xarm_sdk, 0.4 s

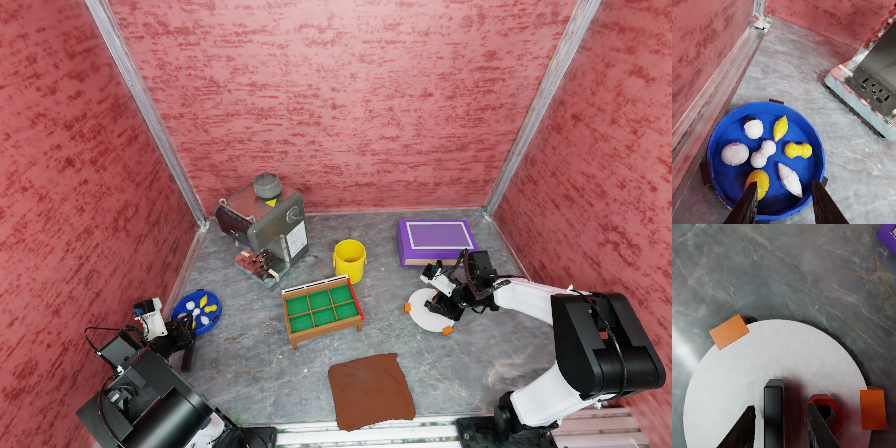R 314 -230 37, 33 40 -86, 78 -62 1, 30. L 269 468 88, 89 1 -46, 16 -95 29, 34. Camera -99 62 803, 70 -1 -71, -4 -100 -2
right.set_servo_cartesian([313.6, -230.2, 36.9, 179.3, -31.1, 52.0])
right.set_gripper_position(268)
left.set_servo_cartesian([268.6, 467.7, 87.7, 148.1, -57.1, 36.9])
left.set_gripper_position(300)

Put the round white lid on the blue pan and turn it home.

right.set_servo_cartesian([311.8, -229.7, 32.0, 179.8, -30.3, 51.7])
right.set_gripper_position(271)
left.set_servo_cartesian([183.4, 454.9, 49.1, 178.6, -52.4, 7.3])
left.set_gripper_position(305)
